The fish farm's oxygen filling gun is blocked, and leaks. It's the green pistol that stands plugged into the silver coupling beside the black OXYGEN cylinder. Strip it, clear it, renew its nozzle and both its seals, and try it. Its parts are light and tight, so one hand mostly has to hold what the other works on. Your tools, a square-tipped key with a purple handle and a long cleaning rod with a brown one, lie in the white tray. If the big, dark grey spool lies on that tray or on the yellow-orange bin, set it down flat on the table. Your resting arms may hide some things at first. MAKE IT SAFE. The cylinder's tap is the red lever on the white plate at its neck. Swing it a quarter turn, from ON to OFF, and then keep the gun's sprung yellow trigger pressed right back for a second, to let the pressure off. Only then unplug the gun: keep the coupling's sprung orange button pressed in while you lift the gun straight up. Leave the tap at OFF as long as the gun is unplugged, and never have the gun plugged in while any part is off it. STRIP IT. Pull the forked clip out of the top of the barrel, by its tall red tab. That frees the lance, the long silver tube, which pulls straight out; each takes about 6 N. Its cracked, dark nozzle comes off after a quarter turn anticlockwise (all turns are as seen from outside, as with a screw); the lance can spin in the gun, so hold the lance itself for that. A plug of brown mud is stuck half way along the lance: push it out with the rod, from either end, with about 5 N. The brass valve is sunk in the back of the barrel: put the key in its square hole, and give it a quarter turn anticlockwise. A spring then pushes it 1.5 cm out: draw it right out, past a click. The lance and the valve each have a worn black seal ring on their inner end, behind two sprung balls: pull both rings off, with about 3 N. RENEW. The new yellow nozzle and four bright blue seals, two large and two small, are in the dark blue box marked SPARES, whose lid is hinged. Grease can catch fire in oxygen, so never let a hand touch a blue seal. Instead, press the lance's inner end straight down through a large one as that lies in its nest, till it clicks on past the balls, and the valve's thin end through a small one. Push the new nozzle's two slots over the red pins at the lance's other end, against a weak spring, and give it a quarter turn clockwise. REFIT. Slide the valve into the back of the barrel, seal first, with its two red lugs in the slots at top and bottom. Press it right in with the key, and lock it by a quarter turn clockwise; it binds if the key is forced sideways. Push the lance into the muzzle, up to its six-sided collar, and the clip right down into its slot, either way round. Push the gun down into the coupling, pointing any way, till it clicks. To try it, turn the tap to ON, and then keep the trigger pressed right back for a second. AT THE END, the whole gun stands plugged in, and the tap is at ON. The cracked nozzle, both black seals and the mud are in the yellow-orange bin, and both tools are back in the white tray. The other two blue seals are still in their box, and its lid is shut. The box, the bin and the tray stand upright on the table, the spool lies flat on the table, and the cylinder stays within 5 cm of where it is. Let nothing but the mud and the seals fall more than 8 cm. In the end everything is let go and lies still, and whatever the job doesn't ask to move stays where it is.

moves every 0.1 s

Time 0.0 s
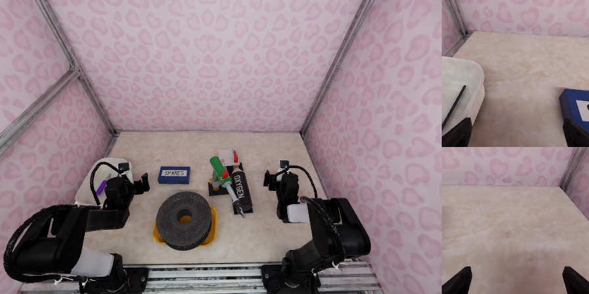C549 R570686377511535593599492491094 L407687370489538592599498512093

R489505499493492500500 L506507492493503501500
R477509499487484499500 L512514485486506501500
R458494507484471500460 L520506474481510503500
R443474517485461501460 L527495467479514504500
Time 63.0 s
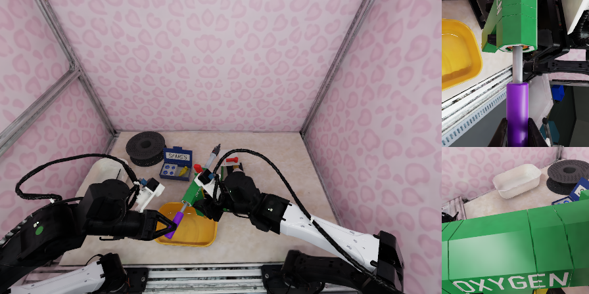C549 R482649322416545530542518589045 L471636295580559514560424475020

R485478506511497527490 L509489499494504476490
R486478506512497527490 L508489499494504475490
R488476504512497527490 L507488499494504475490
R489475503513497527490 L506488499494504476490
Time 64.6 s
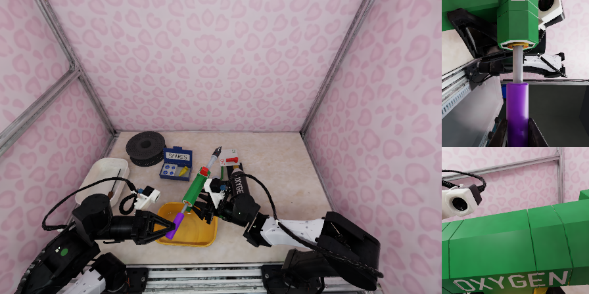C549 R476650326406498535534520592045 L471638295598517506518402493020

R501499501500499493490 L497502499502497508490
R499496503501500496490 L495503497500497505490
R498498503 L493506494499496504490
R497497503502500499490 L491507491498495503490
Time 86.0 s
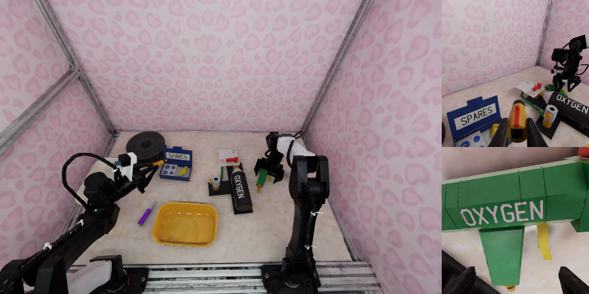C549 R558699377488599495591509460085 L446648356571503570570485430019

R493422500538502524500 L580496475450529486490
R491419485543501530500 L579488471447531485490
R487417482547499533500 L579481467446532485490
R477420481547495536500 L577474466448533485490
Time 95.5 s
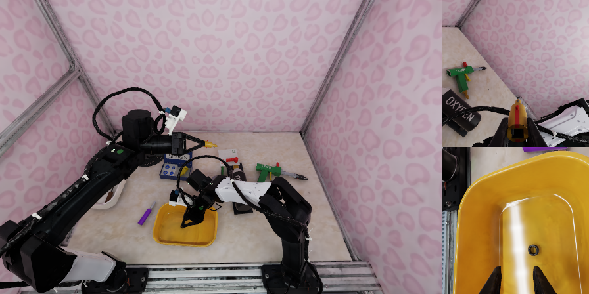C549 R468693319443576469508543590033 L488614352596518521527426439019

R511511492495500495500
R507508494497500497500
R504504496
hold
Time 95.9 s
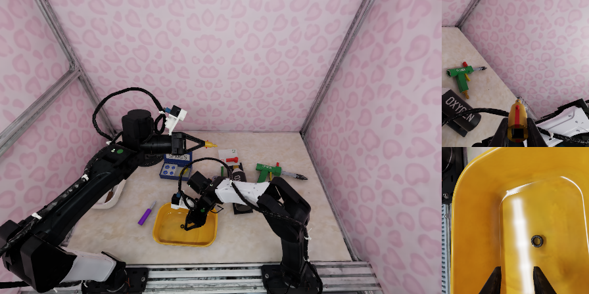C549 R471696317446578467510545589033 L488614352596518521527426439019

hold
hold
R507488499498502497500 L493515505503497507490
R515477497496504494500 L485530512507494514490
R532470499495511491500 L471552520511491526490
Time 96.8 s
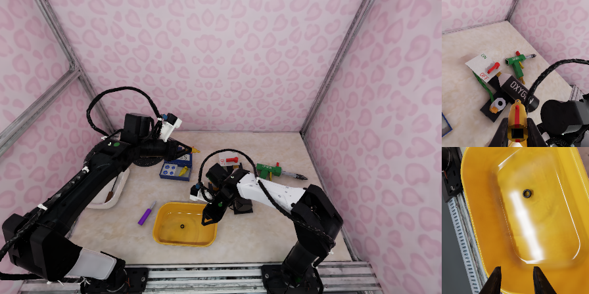C549 R492683318450582473536548580033 L472636364578551538560458432019

R585468508494531481500 L445586522508512553490
R585475515494533480540 L445582519504520554490
R585480517493534479540 L444580515500526554490
R582486526493536478540 L444578512494533551490
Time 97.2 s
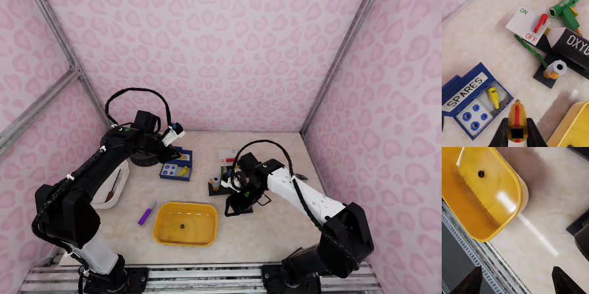C549 R517676326457589485569544558077 L457658375550580532560495420019

R579488535495538478521 L444577510489537548490
R574494547497540478511 L451571512487536540490
R571502556498542478500 L458566510486534533490
R565513564497542479500 L474555506490524521490
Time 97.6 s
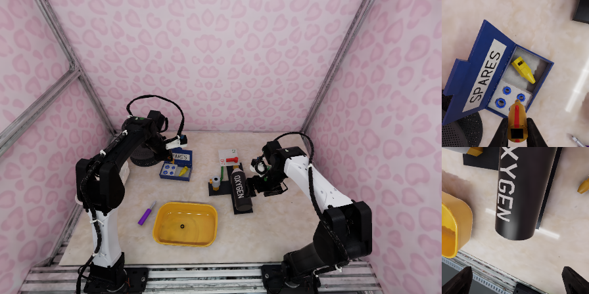C549 R540675342470595496593530520092 L445679387525596515532507405019

R560518569498542479500 L487546503493514511490
R552523571498541479500 L494532493494506505490
R547526571498540479500 L496523490494501502490
R539529567497536481500 L496520484492500502490
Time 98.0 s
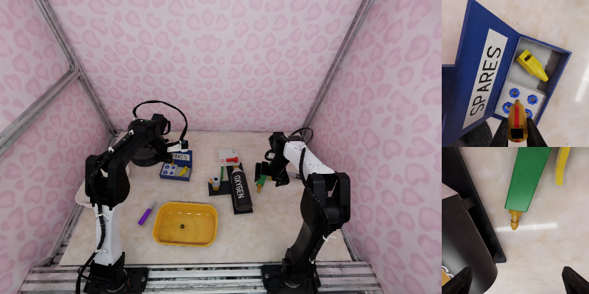C549 R554686363487599496597512481092 L443685389521597514523509403019

R533530564497533482500 L495516481490499502490
R522523551499523487500 L495514482491499502490
R514514538501515491500 L495513482491499502490
R509502520502509494500 L495513482491499502490
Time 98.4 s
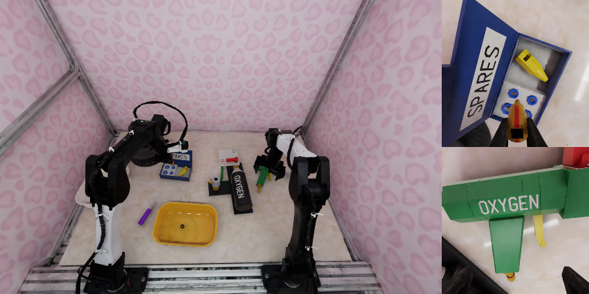C549 R558696378495600494592502461092 L443686389521597514523509403019

R507494512502506496500 L495513482491499502490
R507492507502504496500 L495513482491499502490
R507493505501503496500 L495513482491499502490
R507495503501503496500 L496511484492499502490
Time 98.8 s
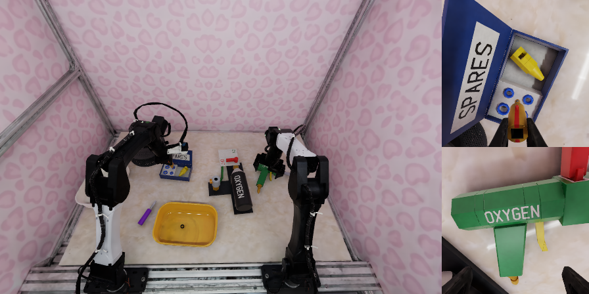C549 R558696380495600496591503459092 L443687387520597510523505403019

R507496502501502496500 L496507488494499502490
R506497502500502497500 L497504493496499501490
R505497502 L498503496
R503497501 L499503498
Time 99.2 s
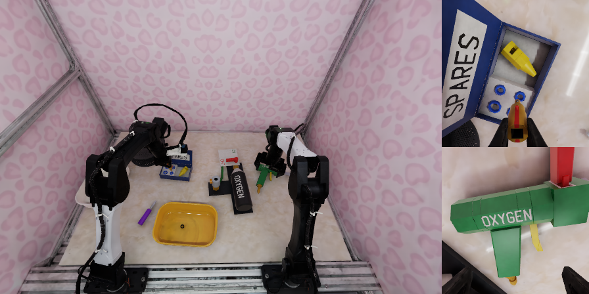C549 R560694381498600496591501457092 L442688384519598507524502403019

L500502499
R500501498
hold
hold
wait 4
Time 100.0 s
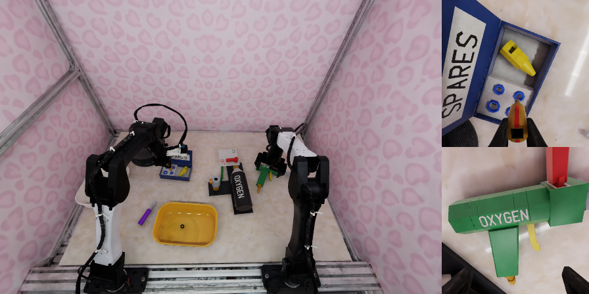C549 R560694381498600496590500457092 L442689384519598506524501403019

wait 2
R499506504502500500500 L501504500499501500490
R499511508504500500500 L500507500
R499522507504500500500 L500512499497501501490
R500530506503500500500 L500514499496501501490
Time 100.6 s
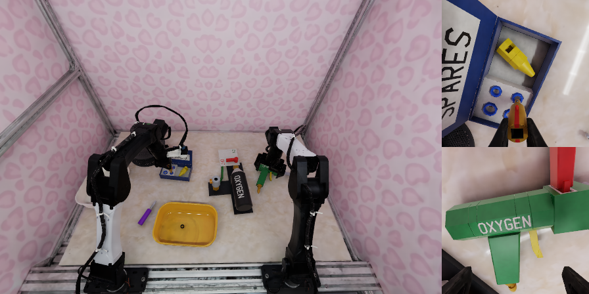C549 R560698381498600497590500457092 L442692384519598503524499403019

R500531503 L500516500496501501490
R500527503502500500500 L500515499496501501490
R499519503 L500513499496501501490
R499513503502500500500 L500513498496501501490
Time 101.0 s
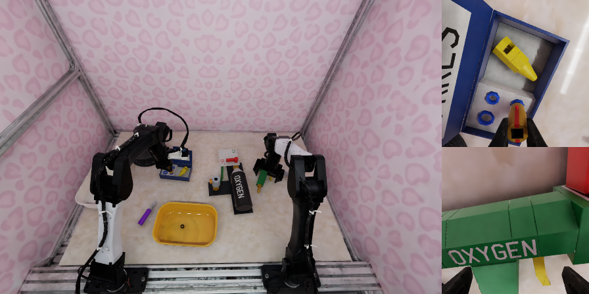C549 R560706380498600496590500457092 L442695384518598501524496403019

R499507501501500500500 L500513498496501501490
R500505499499500500500 L500513497496501501490
R500503498 L500513496496501501490
R500503498 L500513497497501501490
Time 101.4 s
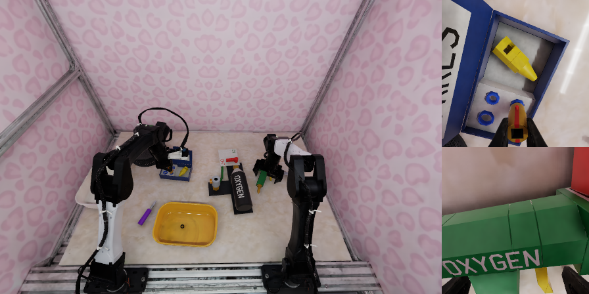C549 R560707380498600496590500457092 L442695384518598500524496403019

R499501499500500500460 L500513497497501501490
R498501499500500500460 L500513497497501501490
R494501500500500500460 L500510497497501501490
R491501501500500500460 L500508497
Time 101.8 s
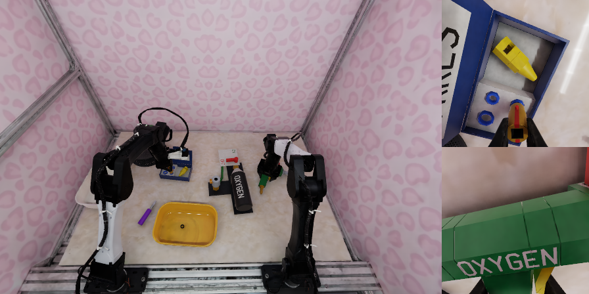C549 R560707380498600496590500457045 L442695384518598500524496403019

R492501501500500500460 L500502498499500501490
R492501501500500500460 L500496499501500500490
R493501502500499500460 L500489500503500500490
R493501502 L500483501505501500490
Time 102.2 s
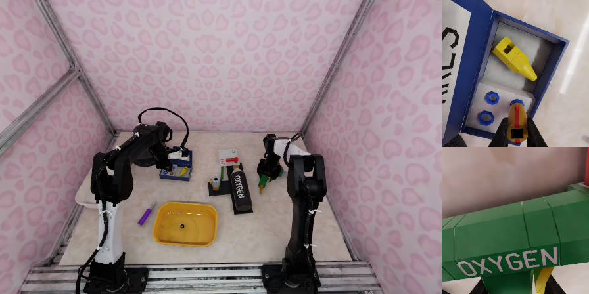C549 R560707380498600496590500456045 L442695384518598500524496403019

R493501502 L500477501506501499490
R493501502 L500471501507500499490
R494501501 L500469498506500499490
R497501500 L499467495504501500490
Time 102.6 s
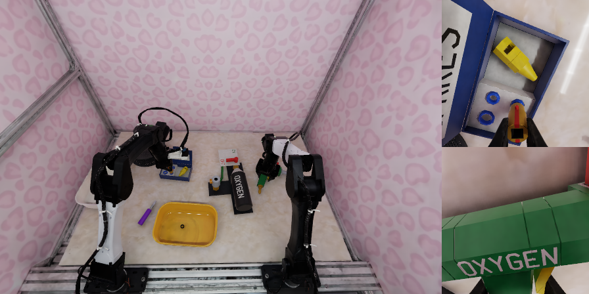C549 R558707381498600496590500457045 L442695384518598501524496403019

L500461498506501499490
L501456504508501499490
L501457504508501499490
L501460504508500499490
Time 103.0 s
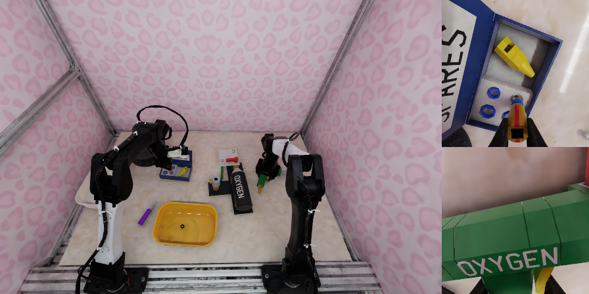C549 R558707381498600496590500457045 L442692384518598500524496403019

L501466502507500499490
L501468503507501499490
L502468504508501498490
L502468505508501498490
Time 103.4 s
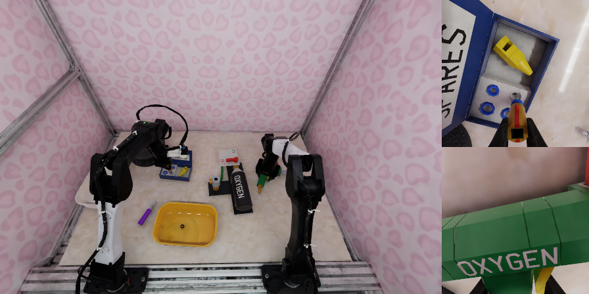C549 R558707381498600496590500457045 L441690383518598501524496403019

L502471504508500498490
L502478504506500499490
L501490502
hold
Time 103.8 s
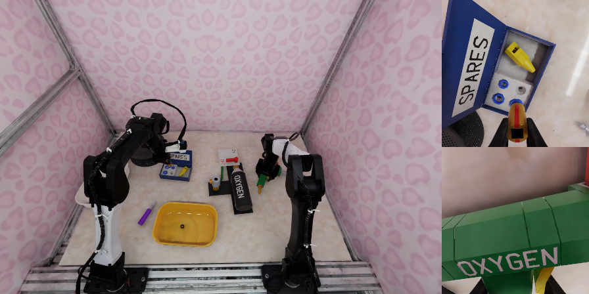C549 R558707381498600496590500457045 L442682385519598508524503403019

L500506499
L500506499
L500506499
L500506499
L500506499
L500506499
L499506499
L499506499
L500505500
L500504500
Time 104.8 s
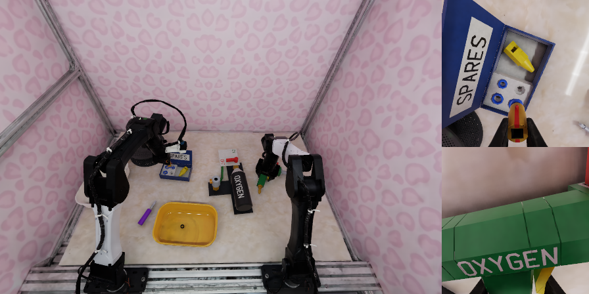C549 R558707381498600496590500457045 L442683384519598507524503403019

L500504501
L500504501
L500503501
L500502501
hold
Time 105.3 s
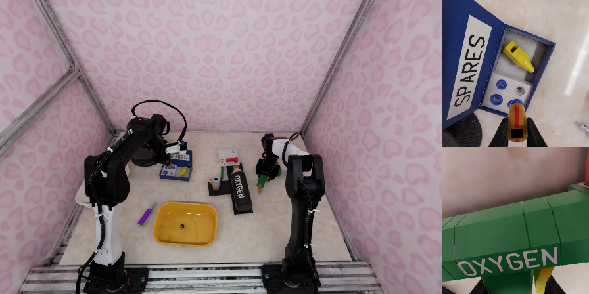C549 R558707381498600496590500457045 L442684384519598507524502403019

hold
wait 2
R500491496498500500490 L510491504505496491490
R500482492497500500490 L521483508510493483490
R493467494501497502490 L533463497515487470490
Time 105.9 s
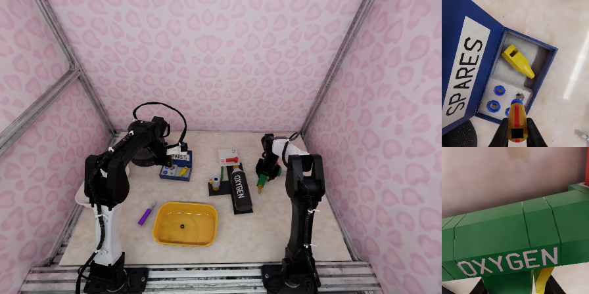C549 R558707381498600496590500457045 L444687384524597507528500404019

R487453496505494504490 L542436488521482459490
R475432495515487506490 L546410476527480451490
R465412498526481508490 L549398472531480447490
R456394496535477510490 L545401471531478448490
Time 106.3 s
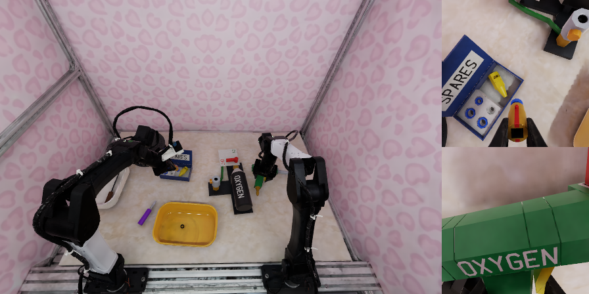C549 R551697375493600500595506469045 L453672370552579534551503414019

R452388498541475511490 L539407471530477449490
R449393495543474512490 L535409470529474447490
R447400493544473512490 L529406469528471444490
R442403491547471513490 L522403468527468441490
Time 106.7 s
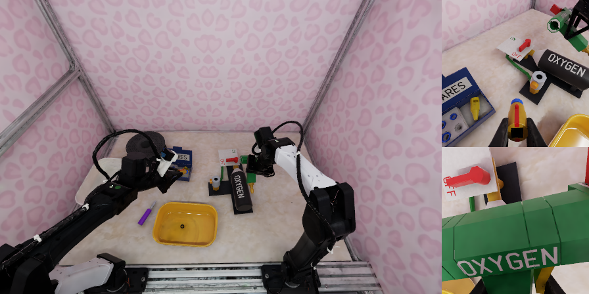C549 R535673367479594528598522500045 L465658354566543562570494429019

R438401492551469515490 L515401467526466438490
R432400488556467517490 L510409468524469442490
R429399486559466520490 L505418468521471446490
R434412484555469520490 L503429474518476455490
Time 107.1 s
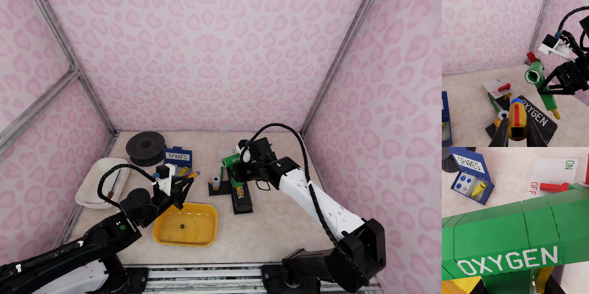C549 R515659356455576547587526542045 L478643339563503578576474440019

R442422484550472519490 L503438475515481461490
R462436495538483516490 L504452490511488472490
R478443504528491513490 L507464500508493480490
R490443511521497512490 L501474508506495487490
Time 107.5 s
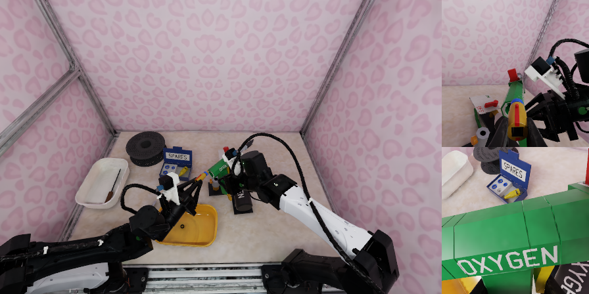C549 R505658349441565549576522562045 L485639336555489583576466445019

R494444511519499511490 L501477507505497491490
R496446511518500511490 L497470504505499490490
R495446511518500511490 L495467501506499490490
R496446511518500511490 L495467500506499490490
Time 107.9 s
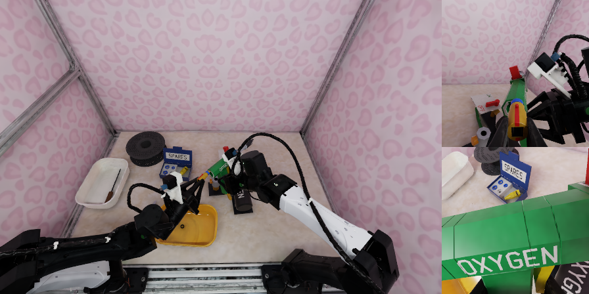C549 R505658349441565549575522562045 L486640337554490583577466446019

R496446511518500511490 L495469499506500490490
R496446511518500511490 L495469499506500490490
R496446511518500511490 L495469499506500490490
R496448511517500511490 L496472499505500491490
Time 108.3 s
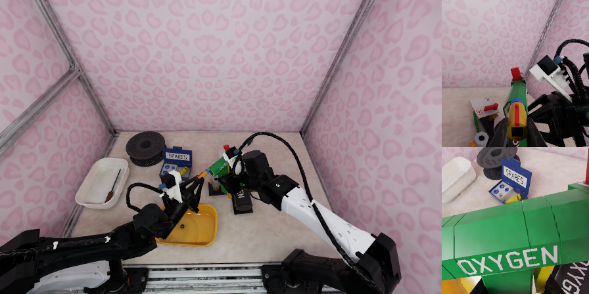C549 R505654349440561551575521563045 L486636337553486583576465445019

R495456511514500509490 L496479499504500493490
R494467510510500507490 L497487499502500496490
R495478508507500505490 L499496499
R497488505504500503490
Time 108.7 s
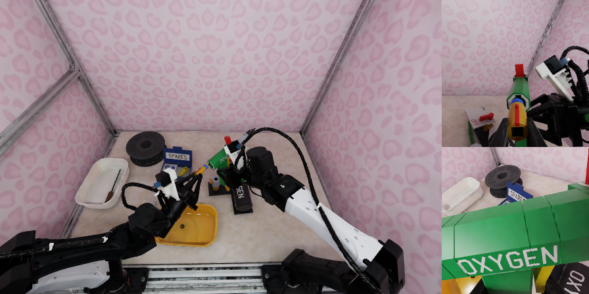C549 R504646351436551557573519565045 L485631337552480583574462445019

R499495502 L501503500
L501503500
L501503500
L501503500
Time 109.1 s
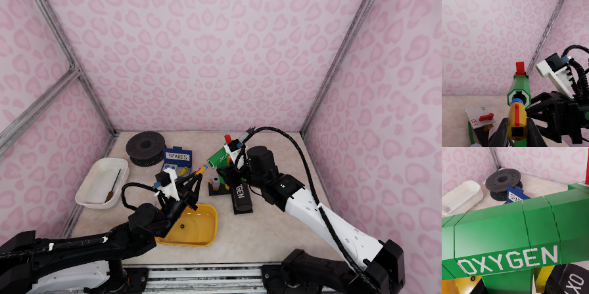C549 R504644352435550558573519565045 L485631337552480583574462445019

L501503500
L501503500
L501503500
L501503500
L501502500
hold
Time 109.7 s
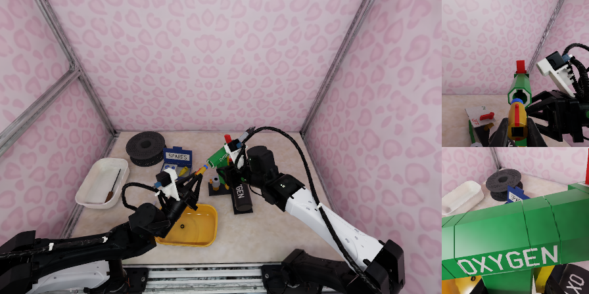C549 R504644352435550558573519566045 L485632337552481583574462445019

hold
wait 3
L501499499
L502498498
L502498498
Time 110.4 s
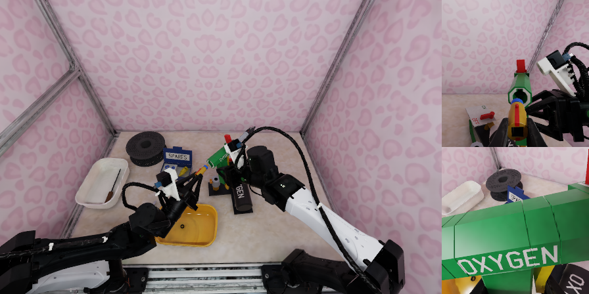C549 R504644352435550558573519566045 L485632337552481583574462445019

hold
hold
hold
hold
hold
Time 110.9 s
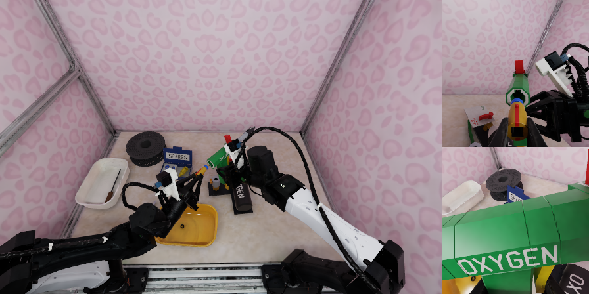C549 R504644352435550558573519565045 L485632337553481583574462444019

hold
hold
hold
hold
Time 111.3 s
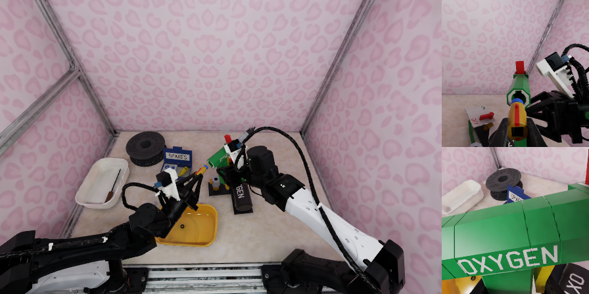C549 R504645352435550557573519565045 L485631337552481583574462445019

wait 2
L501501499501501500490
L502502499
L502502499
L501502499
hold
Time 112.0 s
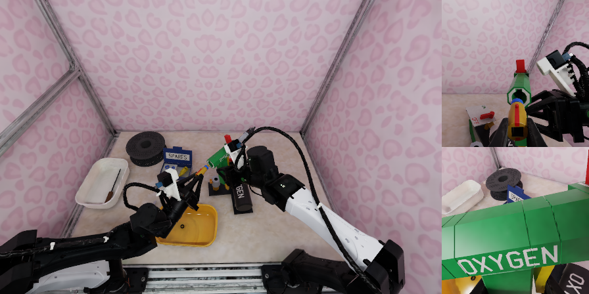C549 R504645352435550557573519565045 L485632337552481583575462445019

hold
hold
L500502498
L501504499
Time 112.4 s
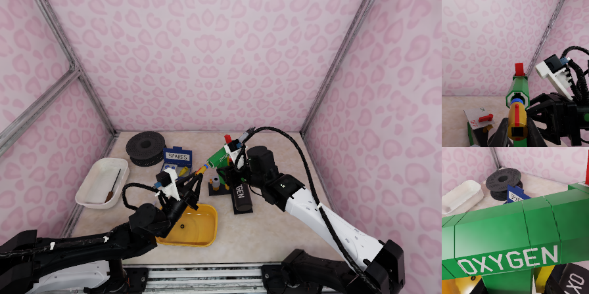C549 R504645352435550557573519565045 L485631337552479583574462445019

L501505499
L501505499
L501505499
L500503500
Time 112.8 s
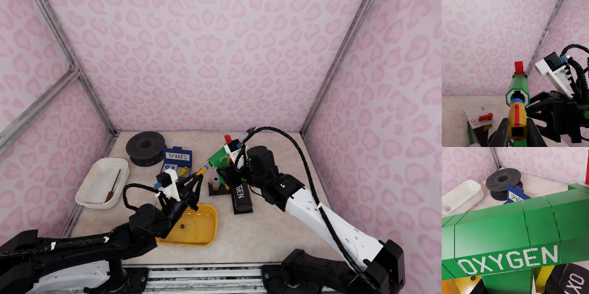C549 R504645352435550557573519565045 L485632337552480583574462444019

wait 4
R498501499
R496501497500498500490
R492501494500497500490
R489501491500496500490
R485501488500494500490
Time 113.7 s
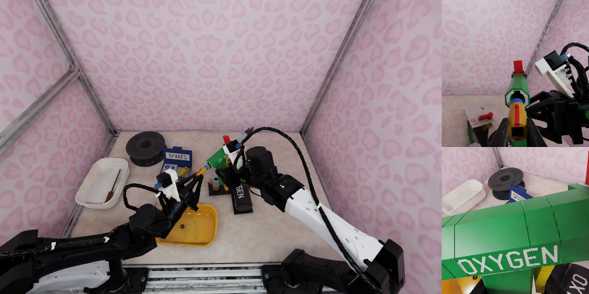C549 R502645350434550556572519567045 L485632336553480583574462444019

R485501487500494500490
R486501487500494500490
R486500487500495500490 L501500500
R488500489501496500490 L502501502499500501490
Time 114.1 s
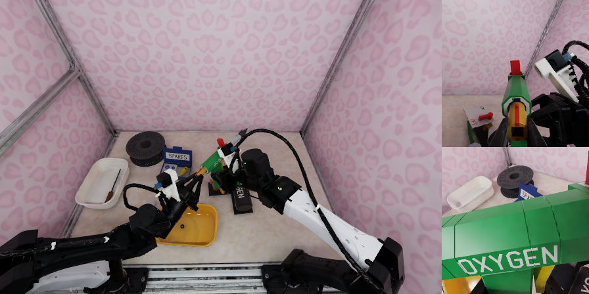C549 R498644346431550552567520571045 L485632336553480583574462444019

R491500491501497500490 L502502504
R495500494 L503502505
R498500496 L505501505
R497499495502499500490 L505500505
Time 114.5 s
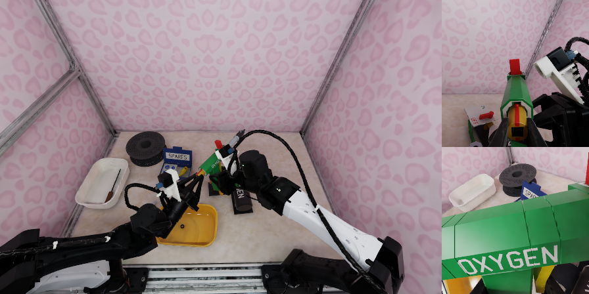C549 R497645345431551551567519571045 L486633337553481583574463444019

R496498494502498501490 L505498505
R495498494502498501490 L504497504
R495498494502498501490 L503496503
R497497496 L503495503
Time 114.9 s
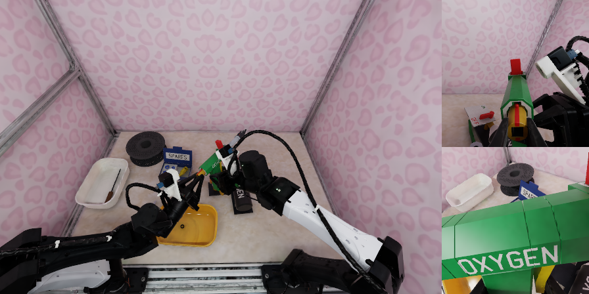C549 R497645345432552553569518571045 L486633337553481583574463444019

R498497498502499501490 L503495502
R499497498 L503495502
R499497499 L503494501
R499497499 L503494501
R499497498 L503494502
R499497499 L503494502
R499497499 L503494501
R498497498 L503495501
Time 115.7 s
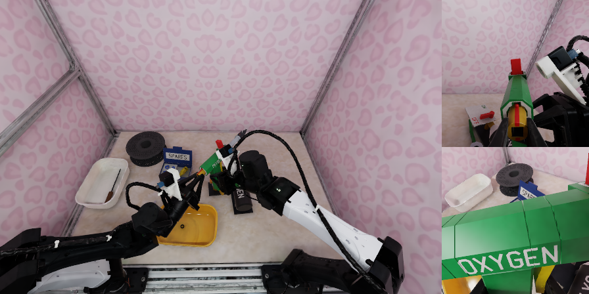C549 R498645346433551553569518570045 L486633338553482583575463444019

R498497498 L502495501
R498498498 L501497500
R498500498
R498502498
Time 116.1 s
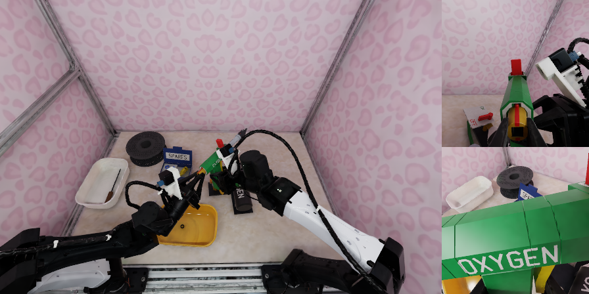C549 R498644346432550554569518570045 L486632338553481583574462444019

R498502498
R498502498
R498502498
hold
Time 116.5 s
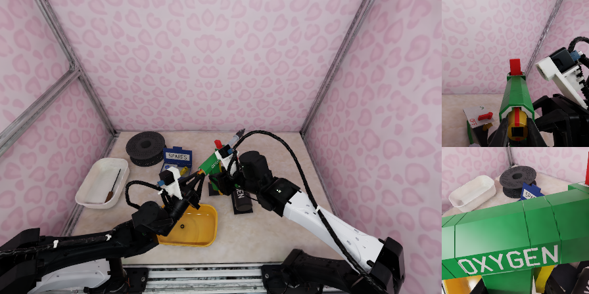C549 R497644345431550552567517572045 L487632338553481583574463444019

R502501501
R502501501
R502501501
R502501501 L499503500500499501521
R502501501 L498507501499498502521
R502501501 L492512493497498504517
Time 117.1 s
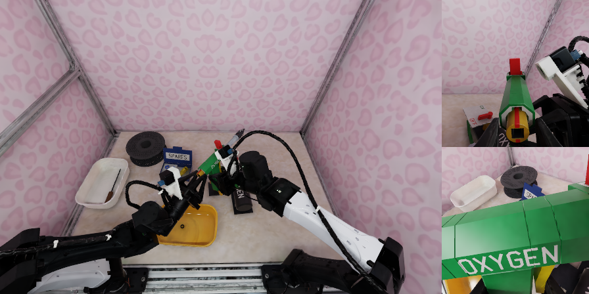C549 R496644344430550552566518573045 L487633338554482583574463444037

R502501502 L486516485496498505500
R502501502 L479529483492500510500
R503501503 L475542485488501515500
R502501503 L468558491481501521500
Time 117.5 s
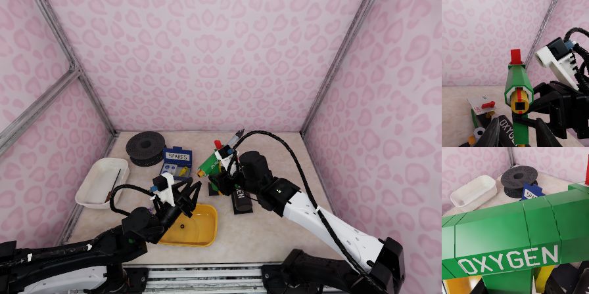C549 R496644344430550552566518573045 L481635332557490581574464443038

R502501502 L465570491476503526500
R502501502 L458579490473504531500
R502501502 L455584486471506534500
R502501501 L451587482469508535500
